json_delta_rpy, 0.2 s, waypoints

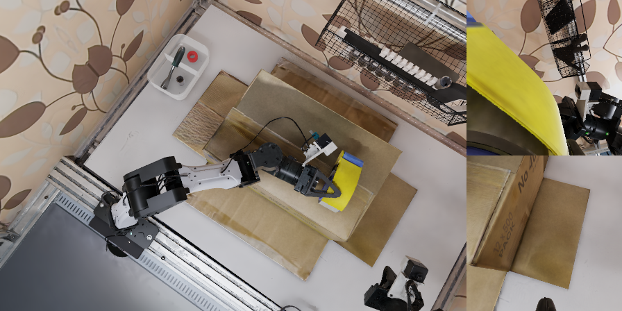R 264 -332 227, 68 17 -71, 24 -97 0, 0. L 354 -131 251, 10 -99 8, -30 4 95, 30. Camera 157 21 1065, 17 12 -98, 54 -84 -1

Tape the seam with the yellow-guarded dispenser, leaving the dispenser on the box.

{"right": {"position": {"x": 0.2, "y": -0.1, "z": 0.1}}, "left": {"position": {"x": -3.5, "y": 6.6, "z": -5.3}, "rotation": {"roll": 2.3, "pitch": 3.8, "yaw": -0.9}, "grip": 0.00}}
